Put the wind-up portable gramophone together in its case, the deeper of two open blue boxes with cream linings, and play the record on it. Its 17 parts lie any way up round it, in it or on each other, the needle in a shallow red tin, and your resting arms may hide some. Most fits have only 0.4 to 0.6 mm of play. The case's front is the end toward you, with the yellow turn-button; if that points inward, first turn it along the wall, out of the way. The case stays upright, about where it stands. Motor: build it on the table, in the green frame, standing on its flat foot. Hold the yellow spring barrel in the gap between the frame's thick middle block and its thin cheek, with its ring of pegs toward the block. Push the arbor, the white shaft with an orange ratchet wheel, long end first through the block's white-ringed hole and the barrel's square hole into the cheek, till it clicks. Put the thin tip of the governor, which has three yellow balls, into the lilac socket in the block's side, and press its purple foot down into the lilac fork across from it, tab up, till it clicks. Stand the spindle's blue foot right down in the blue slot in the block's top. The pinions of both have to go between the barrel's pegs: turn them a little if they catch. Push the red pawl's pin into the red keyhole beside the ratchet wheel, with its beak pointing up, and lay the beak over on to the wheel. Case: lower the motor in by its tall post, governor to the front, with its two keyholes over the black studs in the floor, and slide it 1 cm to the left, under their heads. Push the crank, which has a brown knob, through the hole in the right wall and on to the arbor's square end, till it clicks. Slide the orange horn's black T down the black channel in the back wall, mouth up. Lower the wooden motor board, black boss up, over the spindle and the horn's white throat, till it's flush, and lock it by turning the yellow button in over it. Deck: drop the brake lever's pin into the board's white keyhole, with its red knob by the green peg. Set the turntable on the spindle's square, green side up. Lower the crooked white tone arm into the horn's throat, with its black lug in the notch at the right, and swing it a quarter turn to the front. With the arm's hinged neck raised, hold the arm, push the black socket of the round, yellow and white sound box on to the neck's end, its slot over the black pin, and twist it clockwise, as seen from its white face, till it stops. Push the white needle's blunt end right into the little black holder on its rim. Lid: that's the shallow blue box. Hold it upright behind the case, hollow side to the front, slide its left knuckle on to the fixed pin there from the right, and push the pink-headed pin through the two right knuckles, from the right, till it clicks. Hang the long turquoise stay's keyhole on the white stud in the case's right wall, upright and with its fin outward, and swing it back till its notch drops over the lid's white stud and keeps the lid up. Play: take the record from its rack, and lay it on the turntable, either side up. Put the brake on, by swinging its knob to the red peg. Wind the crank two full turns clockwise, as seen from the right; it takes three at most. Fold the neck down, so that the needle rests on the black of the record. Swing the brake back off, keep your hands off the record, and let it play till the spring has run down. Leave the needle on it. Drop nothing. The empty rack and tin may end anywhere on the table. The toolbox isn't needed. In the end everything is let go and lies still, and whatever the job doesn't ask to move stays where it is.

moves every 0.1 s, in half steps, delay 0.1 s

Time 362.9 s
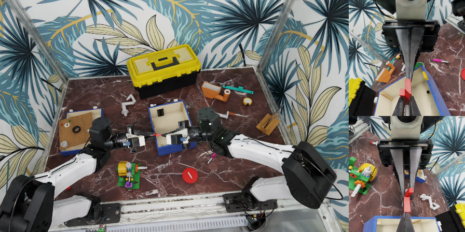C556 R486670346404526509491441580000 L480671346595517524511556418009

R486484495502492504500 L506486495504506496492
R486484495502492504500 L506486495504506496492
R486484495502492504500 L506486495504506496492
R486484495504492504500 L506486495504506496492
R486484495504492504500 L506486495504506496492
R486484495502494504500 L506486495504506496492
R486484495502494504500 L506486495504506496492
R486484495502492504500 L506486495504506496492
R486484495504492504522 L506486495504506496492
R486484495502492504522 L506486495504506496492
R486482495504494504515 L509486493504506496492
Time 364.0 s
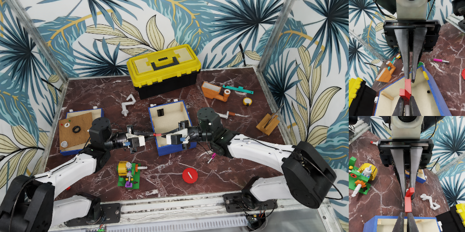C556 R486670345404527508490442581014 L480671347595517525511557418009

R486480499504496504500 L509490491502506498492
R486480499504496504500 L509490491502506498492
R486480499504496504500 L509490491502506498492
R486480499504496504500 L509490491502506498492
R486480499504496504500 L509490491502506498492
R486480499504496504500 L509490491502506498492
R486480499504496504500 L509490491502506498492
R486480499504496504500 L509490491502506498492
R486480499504496504500 L509490491502506498492
R486480499504496504500 L509490491502506498492
R486480499504496504500 L509490491502506498492
R510474499506496504500 L509490491502506498492
R552462496506496504500 L509490491502506498492
R573458492506494504500 L509490491502506498492
R561468491504496504500 L504490496
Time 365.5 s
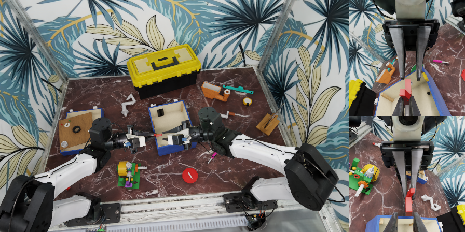C556 R489667345403525507491440580022 L481671346596517523510557418009

R533504487498494498500 L498490504
R513534487491494491500 L496492506
R509536493491496491500 L495492508
R508528497495498492500 L498494506
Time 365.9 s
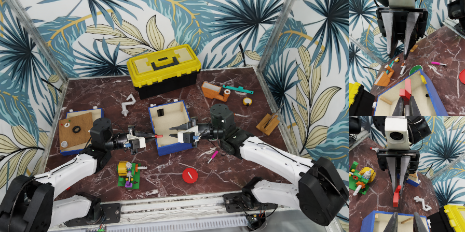C556 R494662344402521507492438578022 L481670345596516522509557418009

R508526499495498494500 L500494506
R506524499495500494500 L500496506
R506516502 L498496504
R504506502 L498500504
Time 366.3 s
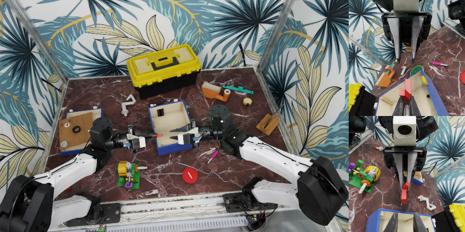C556 R494665343403524505489440579022 L481669345596516522509558419009

hold
hold
R500496502
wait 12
R482502502
R470506503
R461508507
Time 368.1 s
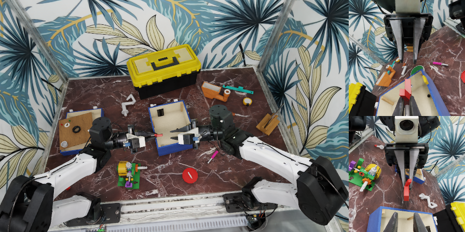C556 R494666344403525505489441580022 L481669345596516522509558419009

R464500503
R467488505503502506500
R471482508505502508500
R469482507505502508500
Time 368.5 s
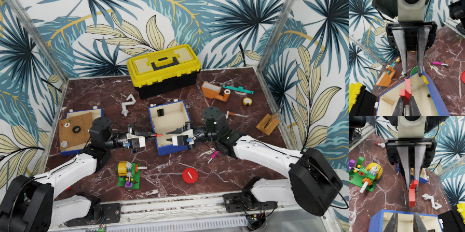C556 R490669344404527505488442580022 L481669345596516522509558419009

R475484506503500506500
R474482504503500506500
R474482504503500506500
R472486502
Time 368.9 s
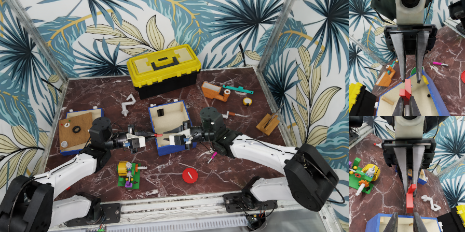C556 R488670345403526505489441580022 L481669345596516522509558419009

R480486502
R484484503
R488482501
R488482501
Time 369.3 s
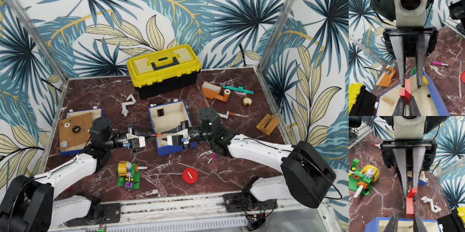C556 R486670345403525506489441580022 L481669345596516522509558419009

R488486499
R488486499
R490488501
R496492502
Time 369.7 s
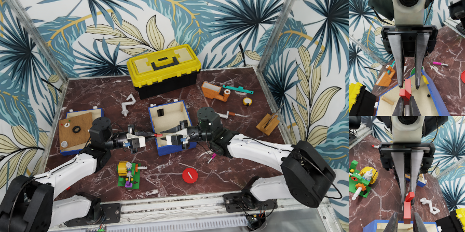C556 R485669345403524505490440580022 L481669345596516522509558419009

R498496502
hold
hold
R500500498500500498487
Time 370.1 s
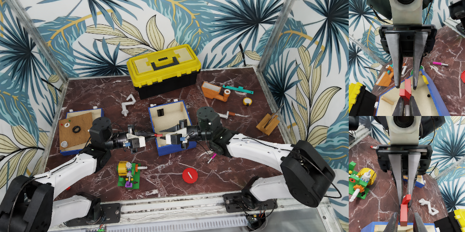C556 R485668345403523506490440579022 L481669345596516522509558419009

R500500500500500498487
R500502500500500498494
hold
hold
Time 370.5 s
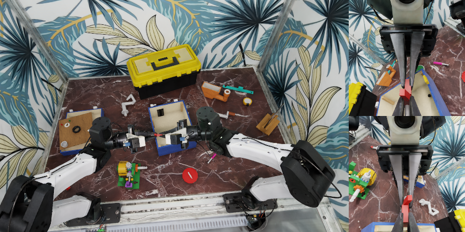C556 R485668345403523506490440579008 L481669345596516523510558419009

hold
R502502500500500500492
R502502500500500500492
R502502500500500500494
R502502500500500500494
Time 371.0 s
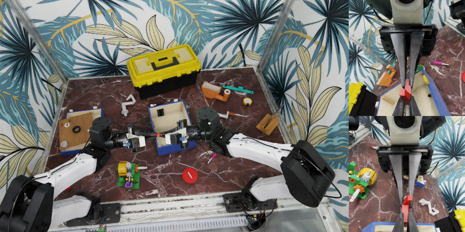C556 R485668345403524506490440580007 L481669346596516523510558419009

R502500500500500500494
R502502500
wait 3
L500502498500502500514
L500500498500502500512
L502500498500502500510
L500500498
hold
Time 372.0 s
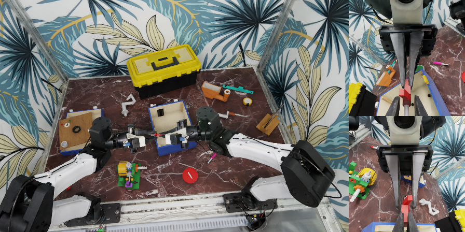C556 R485668345403524506490440580007 L481669345596516522509558419021

hold
hold
hold
L486498497
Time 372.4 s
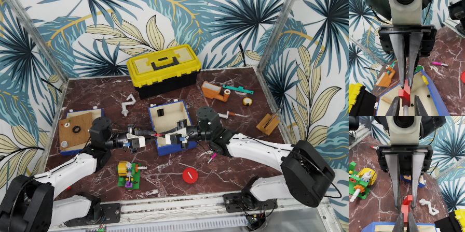C556 R485668345403524506490440580007 L481669345596516522509558419021

L474498496
L464496493
L465492487
L469494481
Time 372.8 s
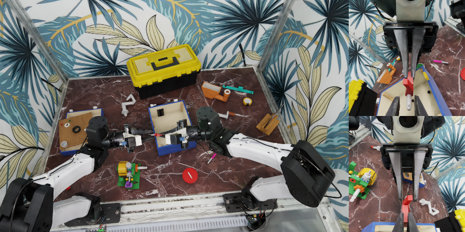C556 R485668345403524506490440580007 L477669346596516523510557419021

L476498480
L479502482
L485504485
L485504487
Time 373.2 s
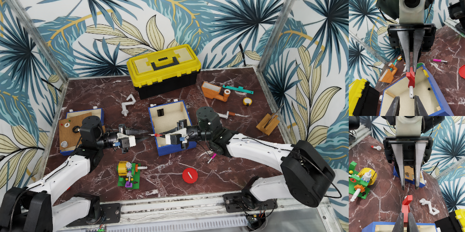C556 R485668345403524506490440580007 L473668345596515523510558419021

L485504487
L483500487
L487500487
L493500487
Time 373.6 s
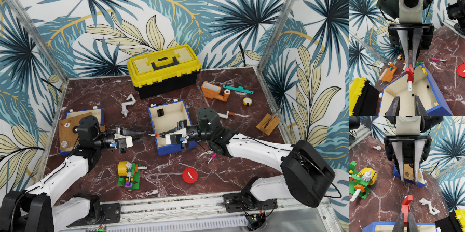C556 R485668345403524506490440580007 L471668344596515522510557419021

L497502490
L499502492
L499502494
L499500494
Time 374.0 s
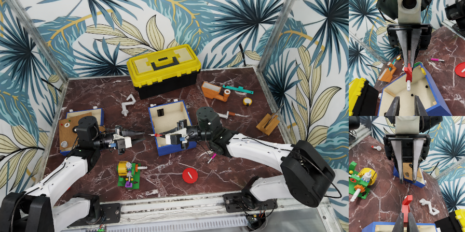C556 R485668345403524506490440580007 L471668344596515522509557419021

L499502494
L498502496
L498506498
L500506498
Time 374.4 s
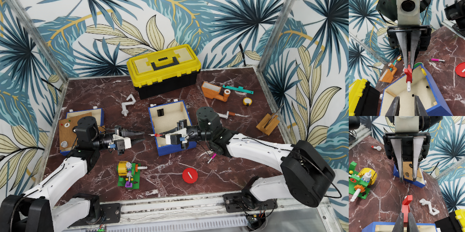C556 R485668345403524505490440580007 L470667343596515522509559420021

L500504498
hold
hold
hold
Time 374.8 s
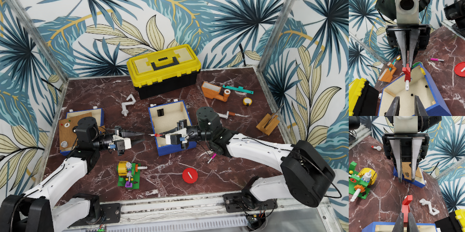C556 R485668345403524505490440580007 L470668343596515522509558419021

R511512485492500501494 L504504504484494501500
R522524472482500500494 L507510507470490503500
R525554460458502502494 L511518511445482505500
R520570455441502507494 L517522515431478508500
R512580451427502508494 L517522515421472509500
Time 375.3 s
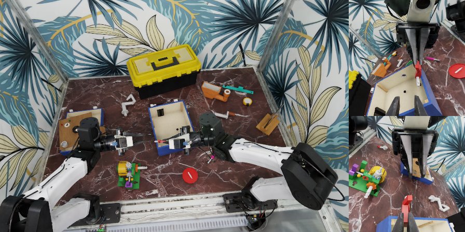C556 R488675340403525503489450586007 L471670343595521523511544411021

R508582449421504507494 L513528513417466513500
R472572446427504508494 L507536507412462517500
R439562441435502509494 L504538502412460519500
R400548450457504510494 L496538496416458521500
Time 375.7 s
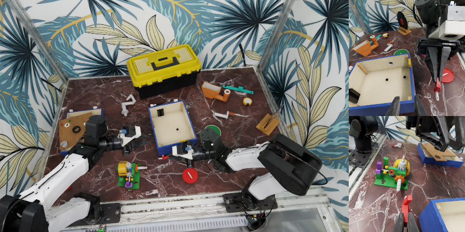C556 R489693331404527494490486599007 L474674343590536523522508403021

R379534464477510514494 L493540489418456523500
R389508485493514517494 L488542481419454527500
R408490500500516520494 L484540475421452530500
R449478514502518518494 L474538470425448534500
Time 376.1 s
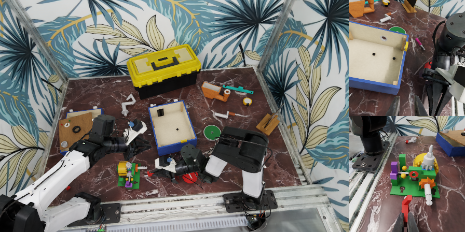C556 R474705320405527486486502599007 L474680341581555520540474412021

R471482516501514512494 L469538465427446538500
R483486517499512508494 L457534458430444542500
R487492513500508504494 L448530452436442547500
R487496509500506502494 L438530447440438551500
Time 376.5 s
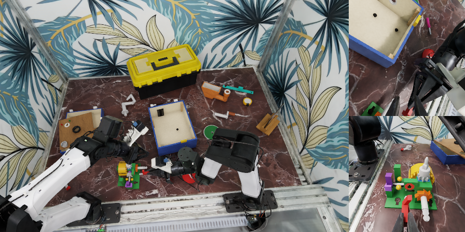C556 R470703321403522491491500600007 L471685335566574514563455437021

R489498507 L431530442443438555500
R492498505 L421530441449436560500
R496502504 L415528441455436562500
L405528440462434567500
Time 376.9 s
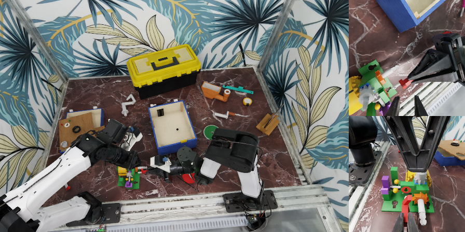C556 R469702322403522493493500600007 L463689326543590505587461469021

L397524441470436572500
L407514454481446563500
L420504469490456553500
L445496485497470538500
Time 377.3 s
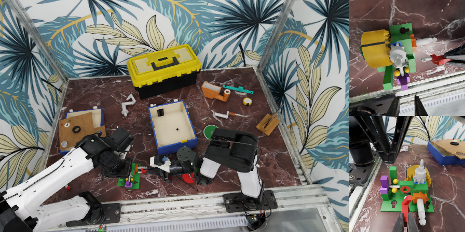C556 R469702322403522494494500600007 L452694317515599497599485497021

L464494495500482526500
L478492502501490516500
L486492505501494512500
L488492505503496510500
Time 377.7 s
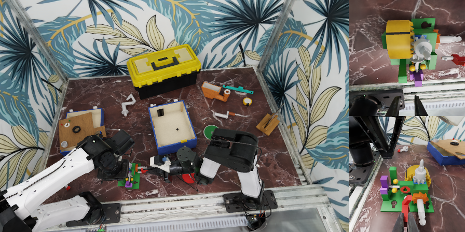C556 R469702322403522494494500600007 L448694315506600496600495506021

L489492507503498508500
L492494505501498506500
L494496501
hold
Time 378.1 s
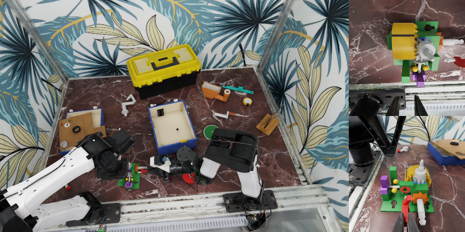C556 R469702322403522494494500600007 L447693316503600497600497508021

hold
hold
hold
hold
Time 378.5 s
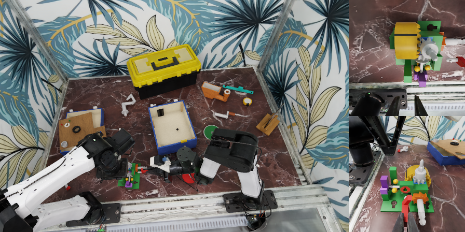C556 R469702322403522494494500600007 L446693316502600497600499508021

L502522502
L502538502502502500500
L502552500
L500550500
L504542504
L503536506
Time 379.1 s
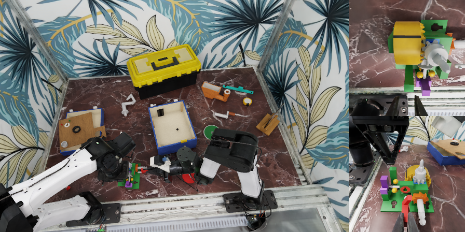C556 R469702322403522494494500600007 L446699316501600497600499508021

L504534504
L502532502
L500532500
L500530500
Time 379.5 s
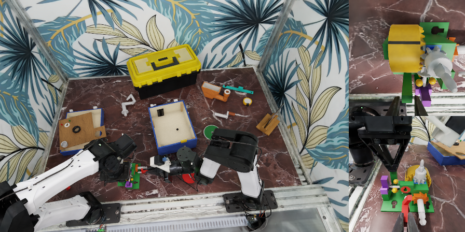C556 R469702322403522493493500600007 L446702316501600498600499508021

L498530500
L500526500
L498520498
L498516498
